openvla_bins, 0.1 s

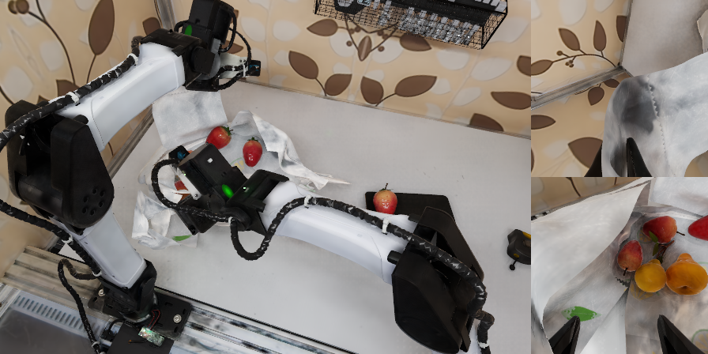R -136 50 688, -50 5 87, 69 -57 43, 70. L -138 -242 739, -19 -27 94, -7 96 26, 13. Camera 710, 0 -60 -80

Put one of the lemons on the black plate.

142 129 135 126 130 127 192 128 128 128 128 127 127 0
